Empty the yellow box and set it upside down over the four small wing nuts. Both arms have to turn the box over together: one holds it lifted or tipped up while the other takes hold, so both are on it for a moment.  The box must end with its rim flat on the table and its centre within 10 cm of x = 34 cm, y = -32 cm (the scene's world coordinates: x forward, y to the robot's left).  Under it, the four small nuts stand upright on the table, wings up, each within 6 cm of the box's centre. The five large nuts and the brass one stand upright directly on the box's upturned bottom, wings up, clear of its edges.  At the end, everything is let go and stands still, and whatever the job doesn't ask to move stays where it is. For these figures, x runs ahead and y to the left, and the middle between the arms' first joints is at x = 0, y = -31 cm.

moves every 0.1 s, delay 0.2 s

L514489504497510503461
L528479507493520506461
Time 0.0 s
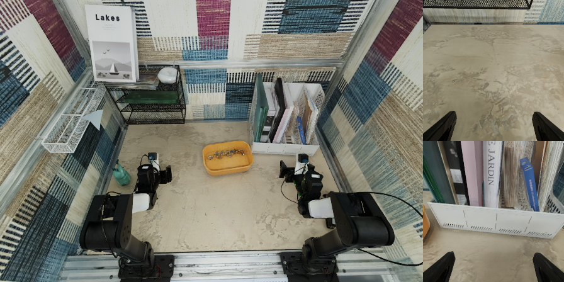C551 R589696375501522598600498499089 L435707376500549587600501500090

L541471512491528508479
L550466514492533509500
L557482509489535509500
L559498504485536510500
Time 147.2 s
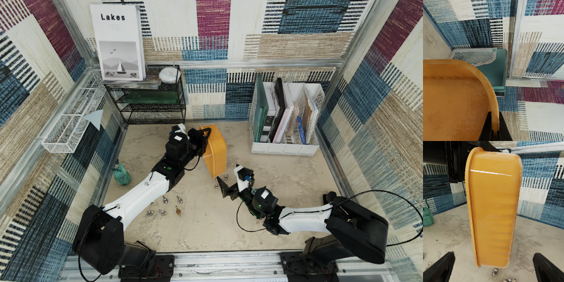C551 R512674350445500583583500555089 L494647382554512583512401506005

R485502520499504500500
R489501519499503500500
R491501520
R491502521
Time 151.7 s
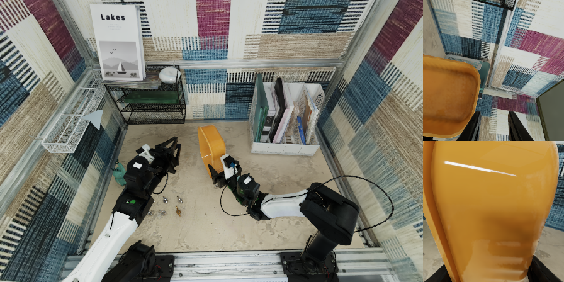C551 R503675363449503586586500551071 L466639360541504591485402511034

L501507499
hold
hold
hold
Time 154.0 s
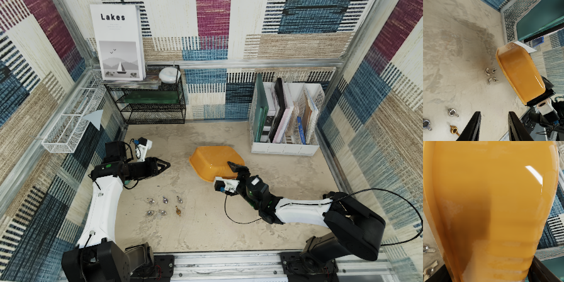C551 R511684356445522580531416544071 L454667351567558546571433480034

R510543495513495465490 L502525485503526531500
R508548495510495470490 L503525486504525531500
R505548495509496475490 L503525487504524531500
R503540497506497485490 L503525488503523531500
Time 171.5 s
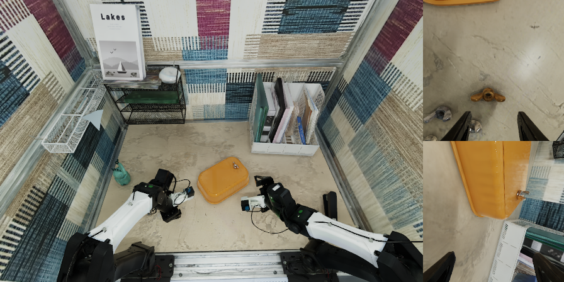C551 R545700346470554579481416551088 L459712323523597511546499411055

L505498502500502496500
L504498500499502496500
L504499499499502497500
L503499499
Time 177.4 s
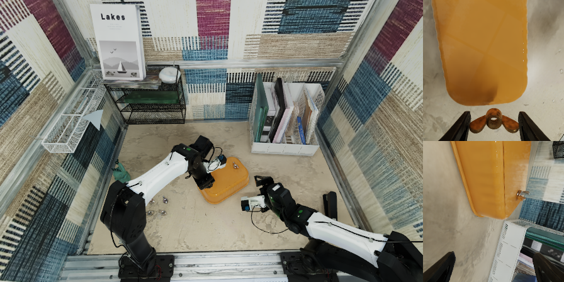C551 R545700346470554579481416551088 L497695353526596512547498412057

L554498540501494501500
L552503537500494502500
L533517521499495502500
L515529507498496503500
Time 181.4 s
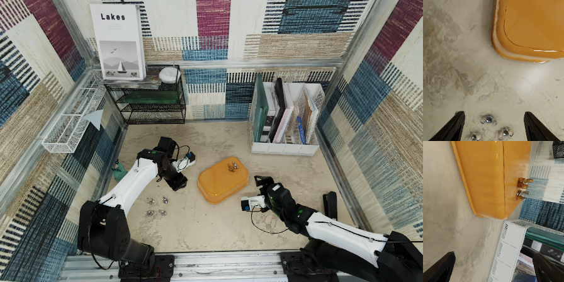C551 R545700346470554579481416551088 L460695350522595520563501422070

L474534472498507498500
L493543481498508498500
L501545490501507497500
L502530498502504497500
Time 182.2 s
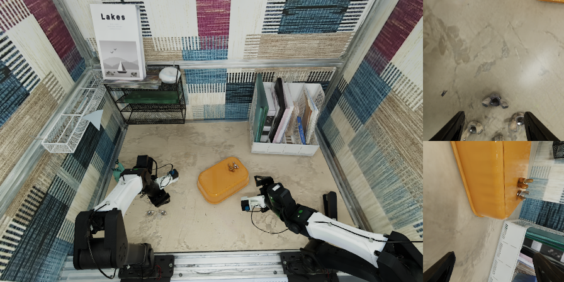C551 R545700346470554579481416551088 L444711341523596517561499421070

L502503493499501497500
L502503492
L502501494
L501499497
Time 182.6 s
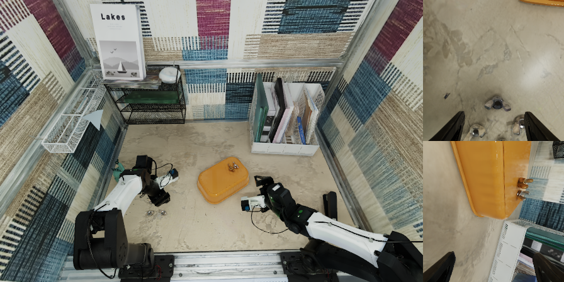C551 R545700346470554579481416551088 L445712341525595517560499420070

L500498499
L500498499
hold
hold
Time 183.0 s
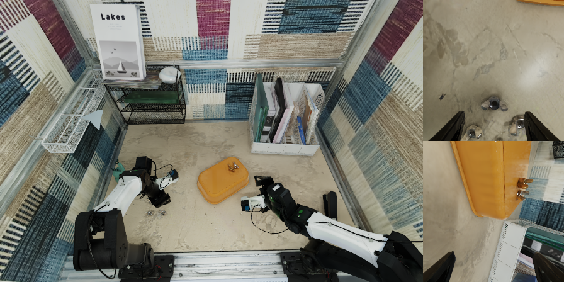C551 R545700346470554579481416551088 L445711340526595518560499420071

L500501498
L500501498
L500501498
hold
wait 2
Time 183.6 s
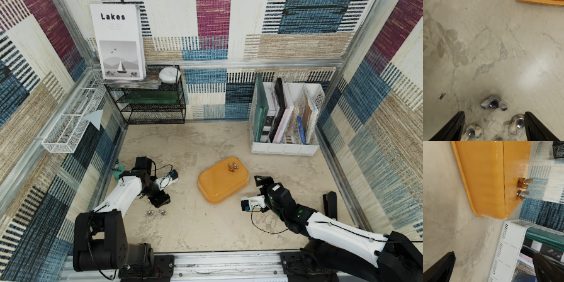C551 R545700346470554579481416551088 L445711340526595517560498420071

L499506499500505501495
L497513498500510501495
L498519499500509500493
L498523501500507500495
L500523504501504500500
L500522506502503500500
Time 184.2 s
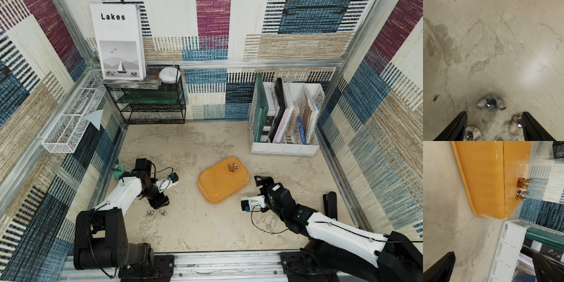C551 R545700346470554579481416551088 L444715338526595514555498416064

L500515508503501500500
L500509508
L500504508
L500503507
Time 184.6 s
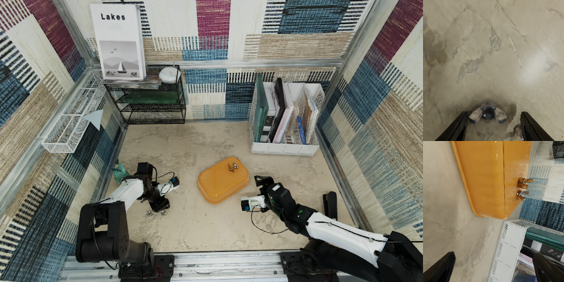C551 R545700346470554579481416551088 L444720337526596514553498415062

L500503505
L500503503
L500502502
hold
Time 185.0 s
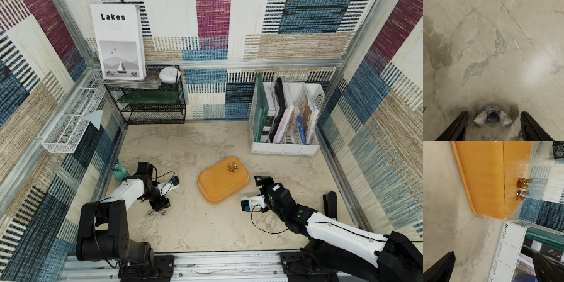C551 R545700346470554579481416551088 L444721339526595515553499415062

hold
hold
L500500499499501499495
L500500500499500499495
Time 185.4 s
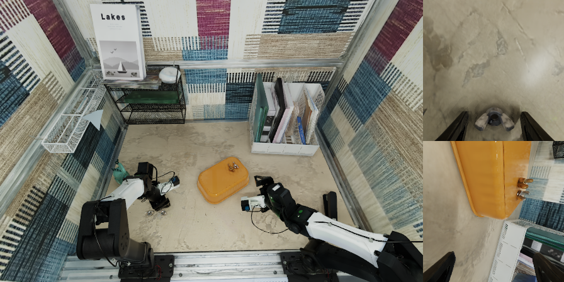C551 R545700346470554579481416551088 L444721339526595515553499415062

L500499500500500500492
L500498500500500500492
L500498500500500500492
L500498500500500500492
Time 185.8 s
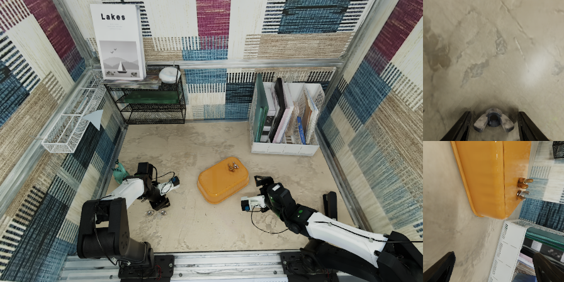C551 R545700346470554579481416551088 L444722339527595515552498415052

L500498500500500500492
L500498500500500500492
L500498501500500500492
L500498501501500500492
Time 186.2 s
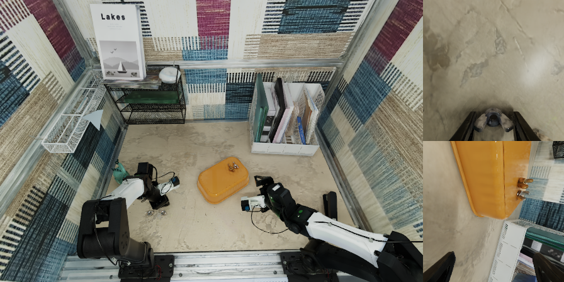C551 R545700346470554579481416551088 L444722339527595514552498415043

L500498502501500500495
L500498502501500500495
L500498502501500500506
L500498502
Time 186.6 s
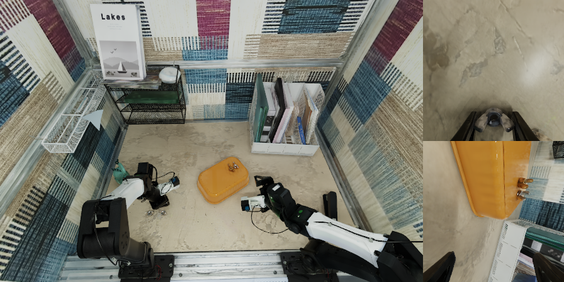C551 R545700346470554579481416551088 L444722339527595514552498415042

L500498502
hold
L500480499
L500462497
L500442498
L500435495
L514445494495500500500
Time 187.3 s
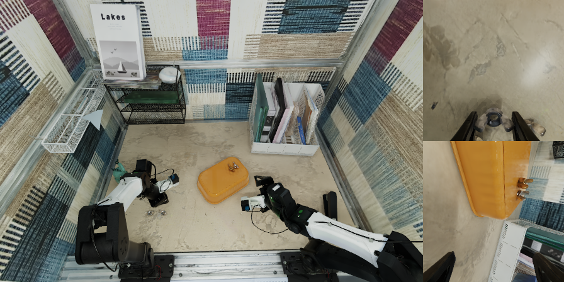C551 R545700346470554579481416551088 L444714340527595517552501415042

L528457494492500500500
L547479500491500500500
L556495507491498501500
L558509515492495502500
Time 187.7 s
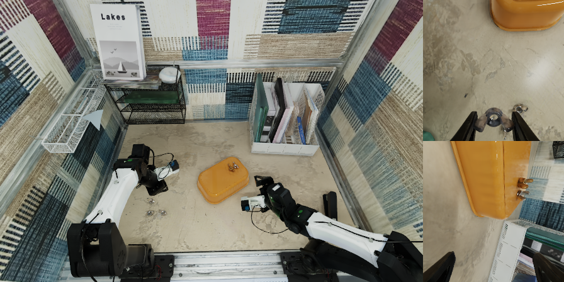C551 R545700346470554579481416551088 L452691344529593521548504413042

L557512521493492503500
L556508528497491503500
L558504534501491502500
L559504535502491502500
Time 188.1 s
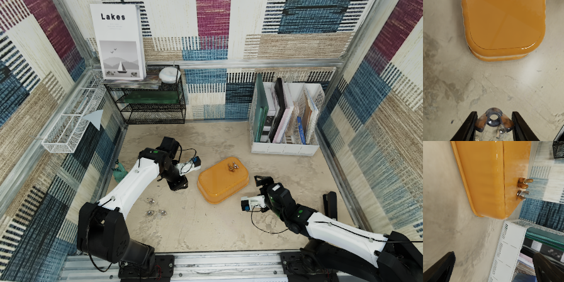C551 R545700346470554579481416551088 L473692347529595511546497411042

L560506534502492502500
L561507534501493502500
L561508533501493502500
L560511531501493503500
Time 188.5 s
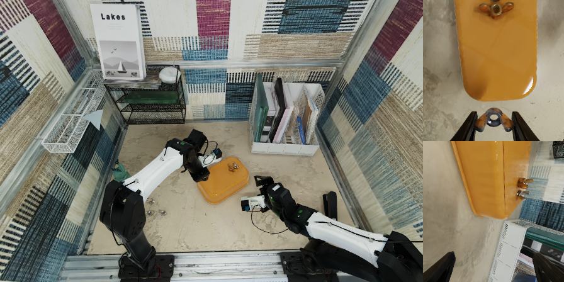C551 R545700346470554579481416551088 L494691356529595513547498412042

L558514527500494504500
L537529518499494504500
L516542509498495505500
L499544503498495505500
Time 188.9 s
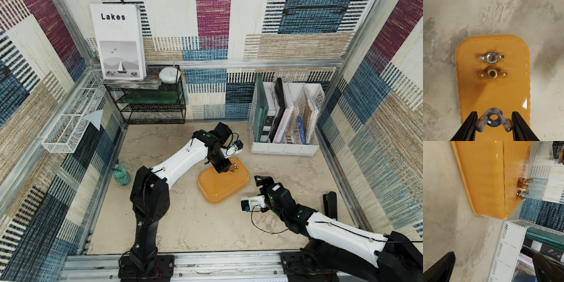C551 R545700346470554579481416551088 L513692365530594515548499413042

L497540505500496504500
L499530507501496503500
L500523508502496503500
L500518508502497502500
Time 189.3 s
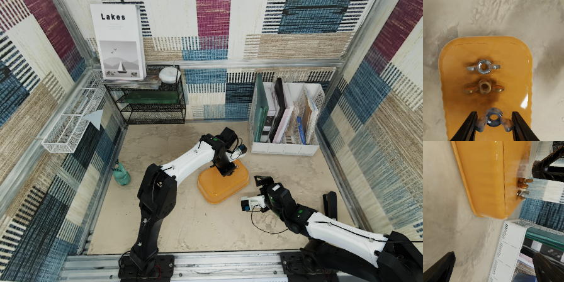C551 R545700346470554579481416551088 L515699364528595513549497413042

L499518507501497503500
L498518505500497503500
L498518505500497503500
L498517503500498503500
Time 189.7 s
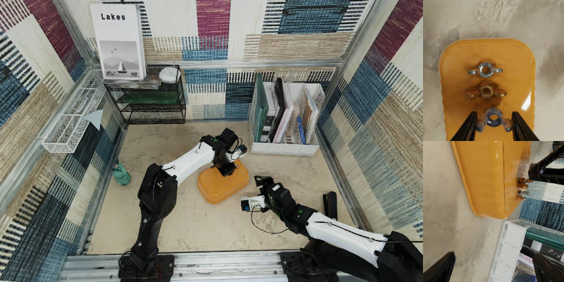C551 R545700346470554579481416551088 L516700365528595514550498413042

L498512502
L499505502
hold
L501498501
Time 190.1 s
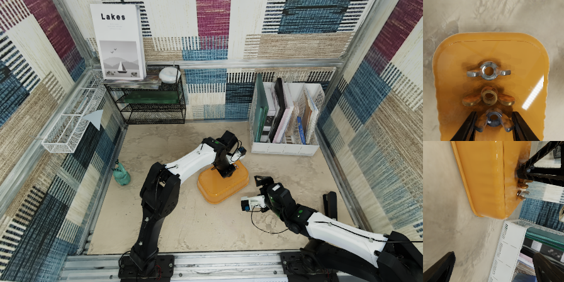C551 R545700346470554579481416551088 L515705366525596514552499414042

hold
hold
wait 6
L500498499500500500520
L500498499500500500520
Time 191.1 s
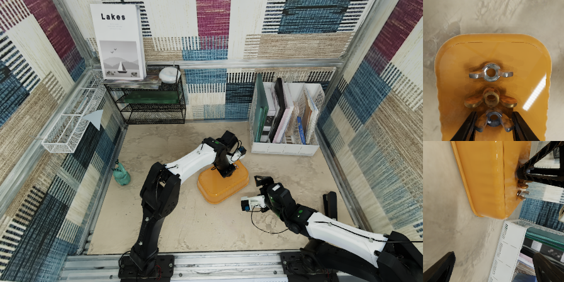C551 R545700346470554579481416551088 L515705366525596515552500415042

L500487500500500500513
L500477500
L485472491500497500500
L468475480499494501500
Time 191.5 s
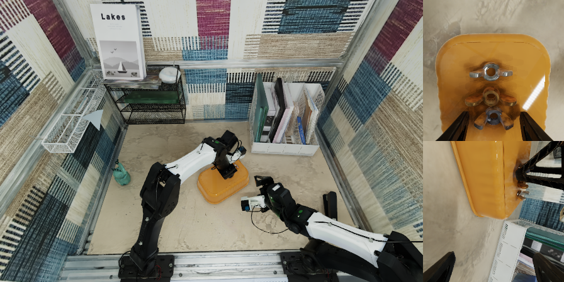C551 R545700346470554579481416551088 L515703366525595515552500415061

L448484466498491501500
L437483464500489500500
L435485466502489499500
L439488471504489498500
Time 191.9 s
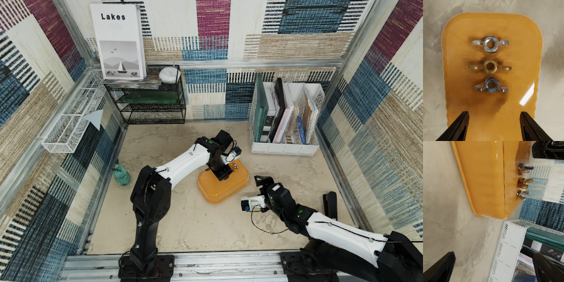C551 R545700346470554579481416551088 L506699359523596514556498417061

L441492471504490498500
L441495470504490498500
L441495469504491499500
L442496468503492499500
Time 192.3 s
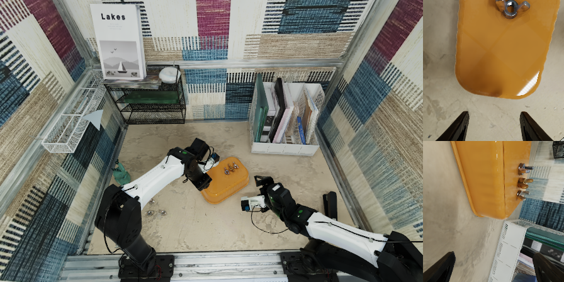C551 R545700346470554579481416551088 L484696348521596516566498425061

L442497466503493499500
L441500462501494499500
L442505458499494500500
L444510457498495500500
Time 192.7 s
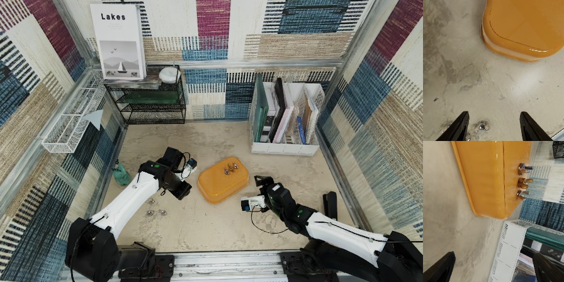C551 R545700346470554579481416551088 L464694339519595523576501435061

L460525464
L475537472497503499500
L493546482498506498500
L501547494501506498500
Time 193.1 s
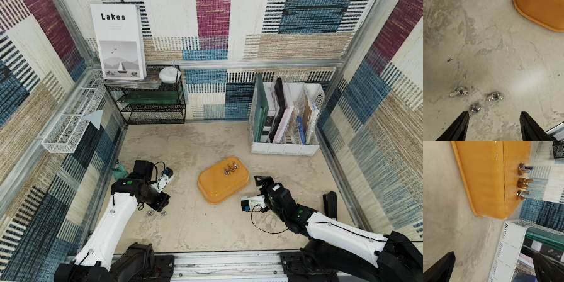C551 R545700346470554579481416551088 L445698329516596525583501444061

L503529502504505498500
L503513507506504498500
L503502509506503498500
L503501505504502498500
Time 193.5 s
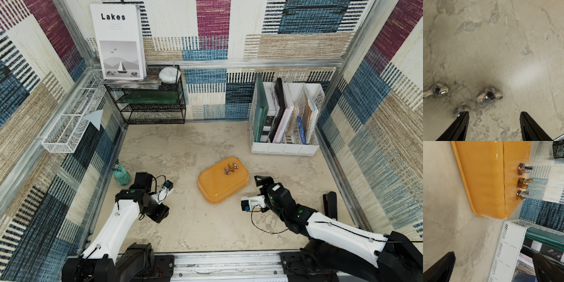C551 R545700346470554579481416551088 L444711324517597519581498442061

L503503501502502498500
L503503499
L502503498
L501502498
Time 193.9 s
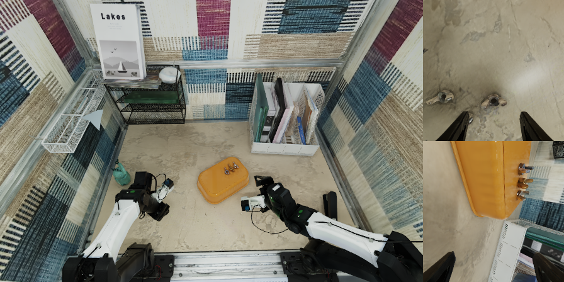C551 R545700346470554579481416551088 L444711326518596523580499441061

hold
hold
hold
hold
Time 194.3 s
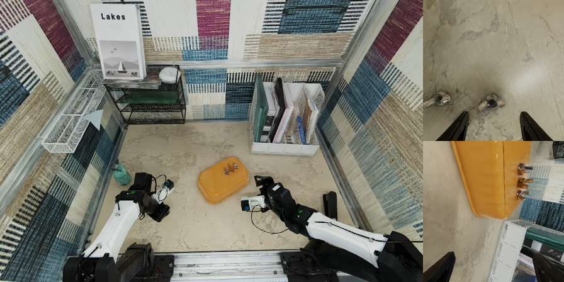C551 R545700346470554579481416551088 L445711326519595523580499440061

hold
L498506500
L496512501
L497518501
L498521502
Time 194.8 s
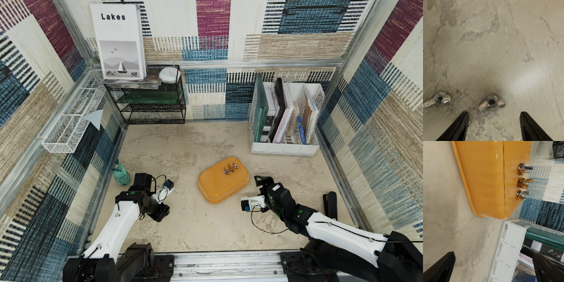C551 R545700346470554579481416551088 L444712326519595524580499440061

L500521503
L500520504
L500512506
L500506506
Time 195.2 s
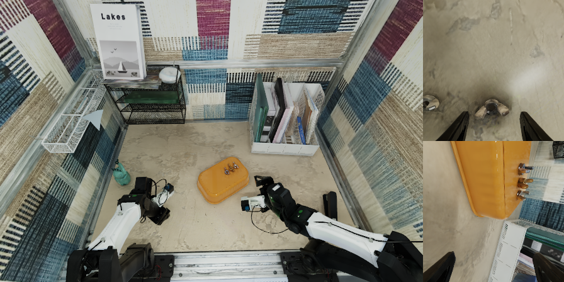C551 R545700346470554579481416551088 L444720325519596522580498440061

L500501506
L500500503
hold
hold
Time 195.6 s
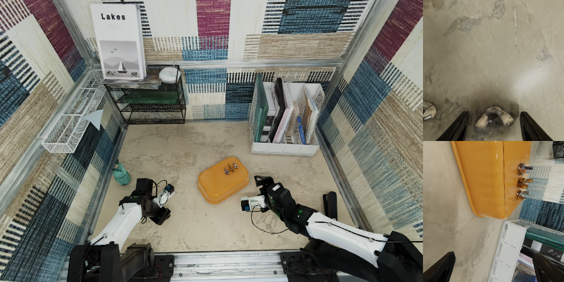C551 R545700346470554579481416551088 L444721326519595524580499440061

hold
L500501500500500500495
L500500500500500500495
L500500501500500500492
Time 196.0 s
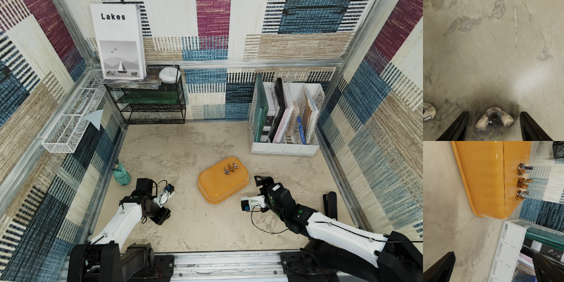C551 R545700346470554579481416551088 L444721326519595523580499440061

L500500500500500500492
L500500500500500500492
L500500500500500500492
L500500500500500500492
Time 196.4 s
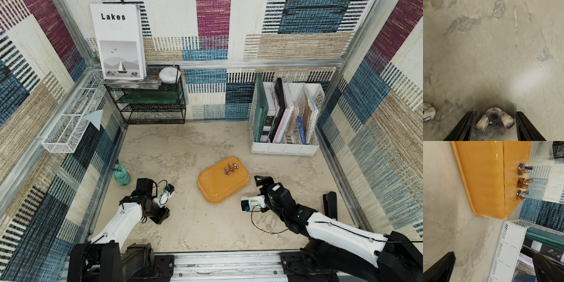C551 R545700346470554579481416551088 L444721326519595523580499440049

L500500500500500500492
L500500500500500500492
L500500500500500500492
L500500500500500500495
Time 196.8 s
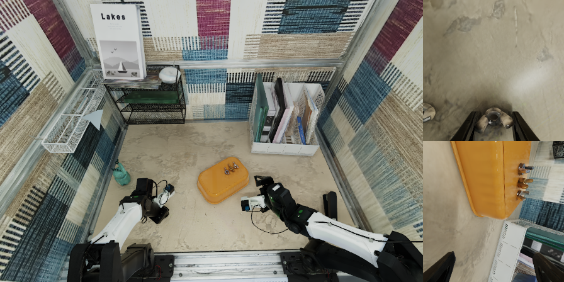C551 R545700346470554579481416551088 L444721326519595523580499440042

L500500500500500500506
hold
hold
hold
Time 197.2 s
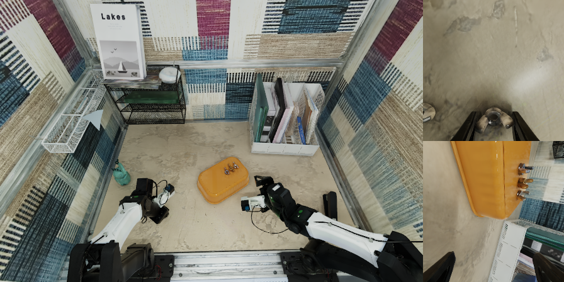C551 R545700346470554579481416551088 L444721326519595523580499440042

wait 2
L500481499500501500500
L500463497
L500441498501504500500
L500429498501506500500
L513437499497508500500
L526448499494510500500
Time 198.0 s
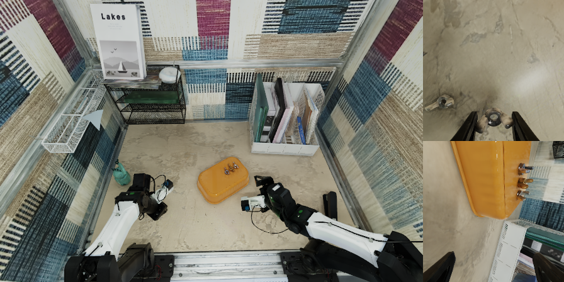C551 R545700346470554579481416551088 L443706329519594528578502438042

L543471507492510500500
L551488515493507501500
L553499523495504502500
L553499531498501502500
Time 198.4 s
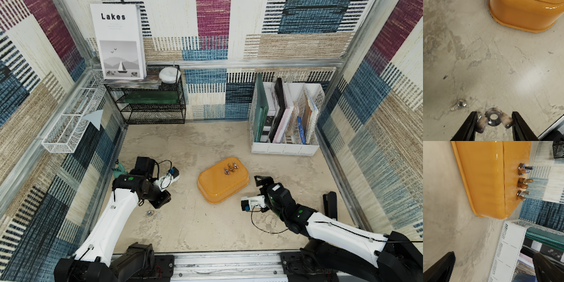C551 R545700346470554579481416551088 L453693332524594523569500428042

L554493540503500501500
L556491544505500500500
L558491544505501500500
L558493543504502500500
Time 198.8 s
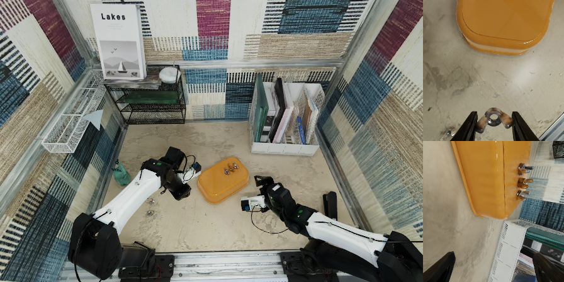C551 R545700346470554579481416551088 L474695341524596514561497421042

L558493542504502500500
L558494540503503500500
L558496538503503501500
L556500535502504501500
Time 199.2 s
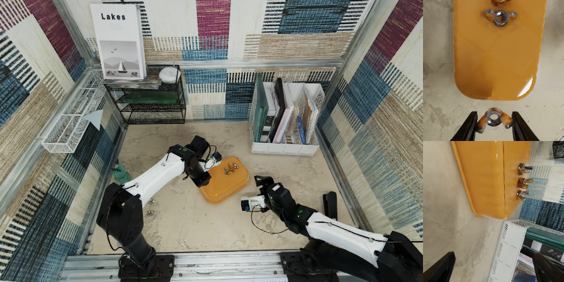C551 R545700346470554579481416551088 L494695354526596515556497417042

L536515521
L516528509
L502529500499498503500
L501525501501498502500
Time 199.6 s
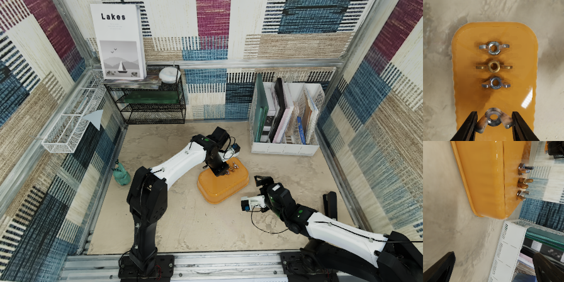C551 R545700346470554579481416551088 L508697363528595515552498414042

L502516504502498501500
L503509505502498501500
L503505504502498501500
L502504503502498502500
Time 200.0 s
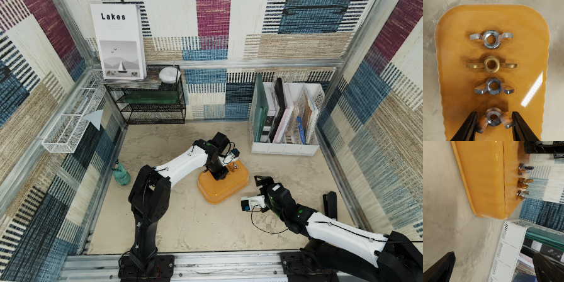C551 R545700346470554579481416551088 L508703362527595513552498414042

L501504502501498502500
L501505502
L501504501
L502503500
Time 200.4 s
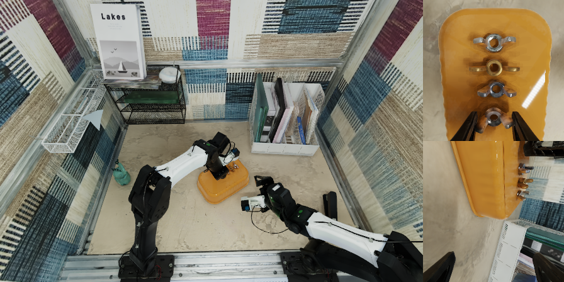C551 R545700346470554579481416551088 L508704363526595515553499415042

hold
hold
hold
hold
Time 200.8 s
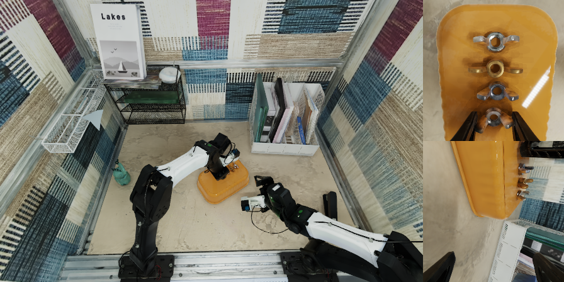C551 R545700346470554579481416551088 L508705363525596515553500415042

hold
L500499500500500499520
L500498501500500499520
L500487500500500500513
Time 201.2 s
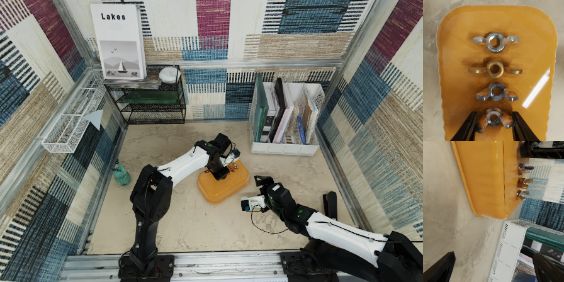C551 R545700346470554579481416551088 L508705363525596515553500415045

L500476500
L482471495500495500500
L462473488499489500500
L438483478498485501500
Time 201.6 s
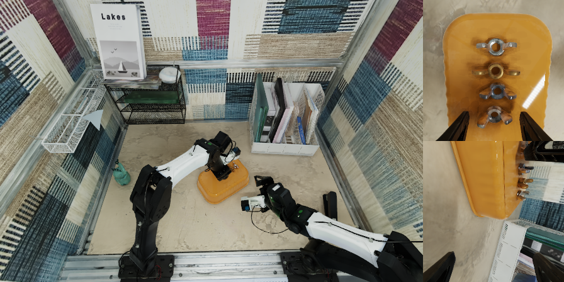C551 R545700346470554579481416551088 L509701364526595517554500416061

L424483477499483501500
L421485479501482500500
L426488481502483499500
L428492480502484499500
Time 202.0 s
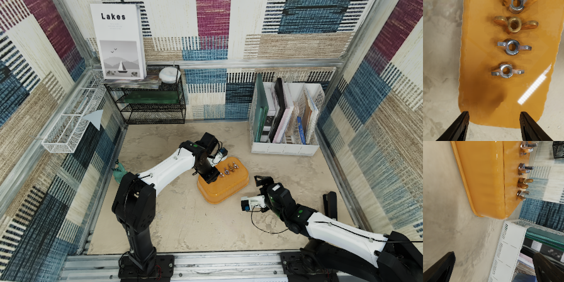C551 R545700346470554579481416551088 L489697357522596518566499425061

L430493481502484499500
L431493481503485499500
L432494480502486499500
L433495477502488499500
